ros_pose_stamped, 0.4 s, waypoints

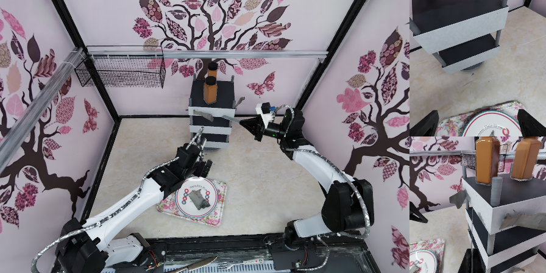R 393 -135 315, 46 89 -8, 89 -46 -3, 2. L 299 57 226, 71 -39 -58, -52 -85 -8, 93. Camera -112 80 870, 62 -7 -78, -9 -100 2
right_pose: {position: {x: 0.3933, y: -0.1347, z: 0.3147}, orientation: {x: -0.633, y: -0.374, z: -0.574, w: 0.360}}
right_gripper: {position: 0.0017}
left_pose: {position: {x: 0.2987, y: 0.0573, z: 0.2265}, orientation: {x: 0.851, y: -0.260, z: 0.448, w: 0.092}}
left_gripper: {position: 0.0929}

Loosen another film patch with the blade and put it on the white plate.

right_pose: {position: {x: 0.4078, y: -0.1251, z: 0.3088}, orientation: {x: -0.633, y: -0.378, z: -0.567, w: 0.367}}
right_gripper: {position: 0.0000}
left_pose: {position: {x: 0.3582, y: 0.0393, z: 0.2933}, orientation: {x: 0.771, y: -0.152, z: 0.610, w: 0.097}}
left_gripper: {position: 0.0934}
